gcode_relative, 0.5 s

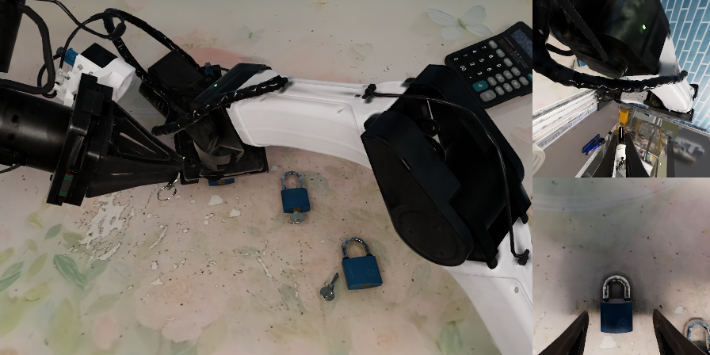R 365 68 30, 40 7 -91, 18 -98 0, 67. L 179 88 290, 2 -89 -45, 12 -44 89, 9. Camera -117 -12 716, 56 2 -83, 2 -100 -1

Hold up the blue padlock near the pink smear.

T1 G91 G1 X0.7 Y0.9 Z-3.6 A0.0 B0.0 C0.0 S68.2
T2 G91 G1 X-5.8 Y-10.7 Z7.9 A-3.8 B0.7 C0.5 S2.6
